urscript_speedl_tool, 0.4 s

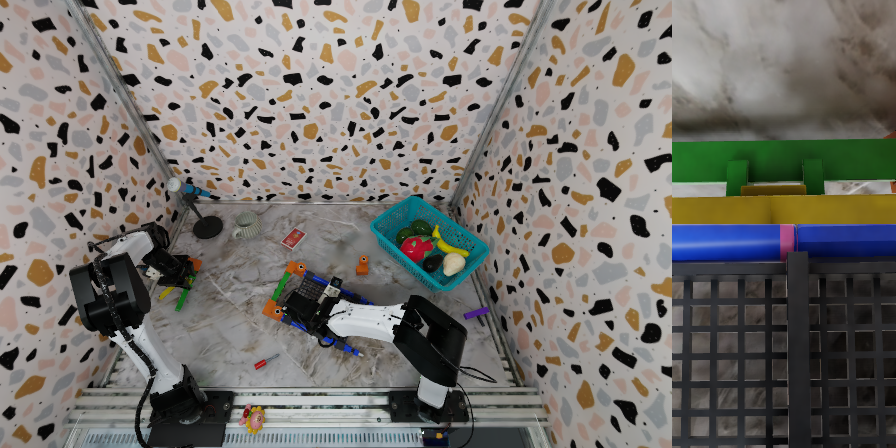R -35 832 354, -2 84 54, 91 25 -34, 23. L -472 842 457, 21 98 4, 8 -6 100, 36. Camera 889, 1 76 64, 100 -1 0

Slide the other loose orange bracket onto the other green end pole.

speedl(in_tool([0.001, 0.001, -0.054, 0.01, 0.01, -0.02]), a=5) # right
rq_move(198) # right
speedl(in_tool([-0.062, 0.013, -0.073, -0.10, -0.08, 0.42]), a=5) # left
rq_move(197) # left
